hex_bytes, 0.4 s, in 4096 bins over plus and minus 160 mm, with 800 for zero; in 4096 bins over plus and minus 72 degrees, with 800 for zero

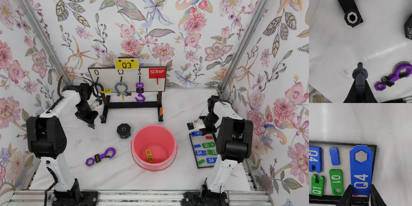R 282 813 464, -13 99 -2, -16 0 99, 27. L -348 758 490, -1 100 -1, 91 0 -41, 11. Camera 880, 1 77 64, 100 -1 0

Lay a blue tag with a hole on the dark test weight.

A238CB7D77FB83785DFFF800800800800800800EFB
